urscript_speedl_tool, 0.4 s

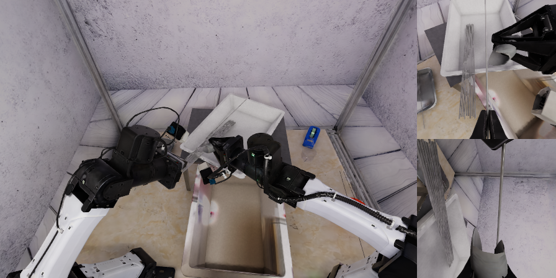R -4 504 444, -70 16 70, -12 -99 11, 21. L -91 501 372, 49 63 60, 78 -2 -62, 2. Camera 883, -3 74 68, 100 4 0

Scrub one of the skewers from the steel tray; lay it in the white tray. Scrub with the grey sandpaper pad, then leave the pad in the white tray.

speedl(in_tool([0.001, -0.001, 0.000, 0.00, 0.01, 0.00]), a=5) # right
rq_move(207) # right
speedl(in_tool([0.000, 0.001, 0.000, -0.01, 0.01, 0.00]), a=5) # left
rq_move(255) # left
